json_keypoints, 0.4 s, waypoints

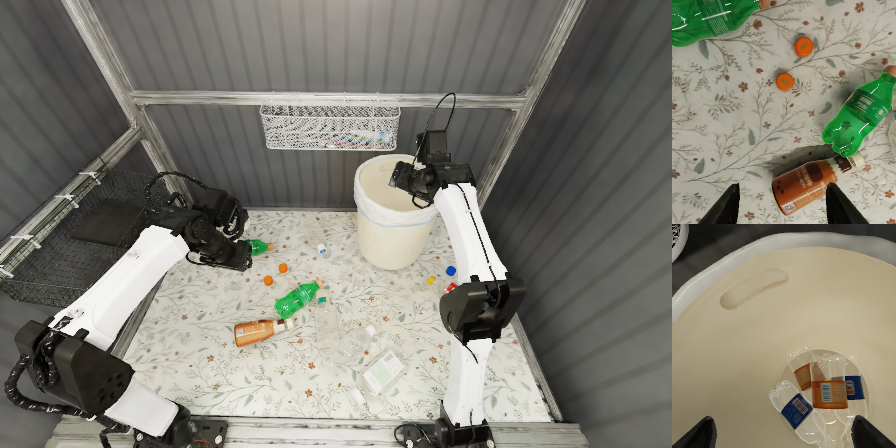R 552 -247 311, 74 6 -67, -22 -92 -32, 73. L 347 205 217, 31 -9 -95, -20 -98 3, 47. Camera -62 -59 809, 68 2 -74, 2 -100 -1
{"right": {"points": [463.1, -253.9, 391.4, 561.8, -204.4, 325.2, 541.2, -290.3, 295.8]}, "left": {"points": [309.6, 215.5, 330.1, 340.3, 171.8, 217.5, 353.9, 237.5, 215.7]}}

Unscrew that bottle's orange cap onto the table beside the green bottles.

{"right": {"points": [362.5, -264.6, 466.1, 453.5, -207.6, 394.7, 449.8, -300.2, 378.1]}, "left": {"points": [309.7, 215.7, 330.2, 340.3, 171.4, 217.7, 354.0, 237.8, 215.7]}}
